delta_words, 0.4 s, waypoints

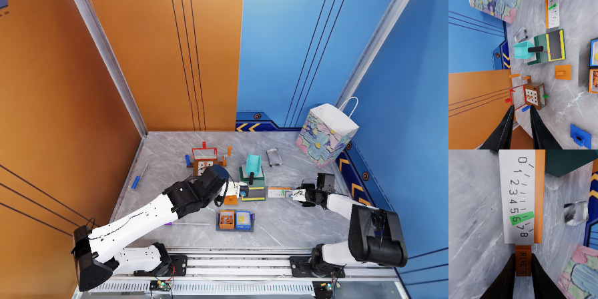R 354 843 431, -28 79 54, 2 -56 83, 22. L -5 613 373, 34 61 71, -9 77 -63, 24. Camera 879, 0 76 64, 100 0 0

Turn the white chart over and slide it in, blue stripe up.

R left 73 up 77 near 58 tipnear 11 cw 2 tipleft 20 close 22 L right 53 up 19 near 60 tipaway 8 cw 25 tipleft 31 open 1
